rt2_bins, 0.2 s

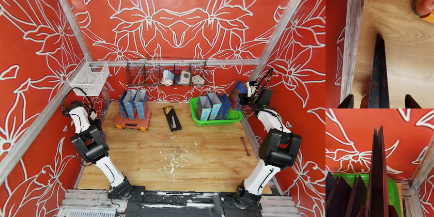R 558 -392 260, 92 11 -37, 12 -99 -2, 25. L 296 547 154, 12 4 -99, 24 -97 -1, 58. Camera -151 72 881, 67 6 -74, 7 -100 -2

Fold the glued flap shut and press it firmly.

0 130 129 112 128 127 127 198 128 128 128 128 128 128 99
